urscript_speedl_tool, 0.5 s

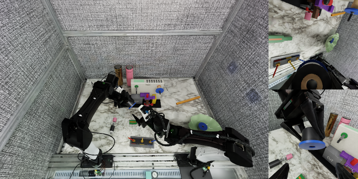R 24 652 354, -65 18 73, 72 -14 68, 78. L -33 646 410, 71 71 2, 68 -69 26, 52. Camera 887, 0 78 63, 100 1 0

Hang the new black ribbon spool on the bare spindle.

speedl(in_tool([0.003, 0.000, 0.001, 0.00, 0.01, 0.00]), a=5) # right
rq_move(39) # right
speedl(in_tool([0.001, -0.002, 0.003, 0.01, 0.00, 0.00]), a=5) # left
rq_move(225) # left
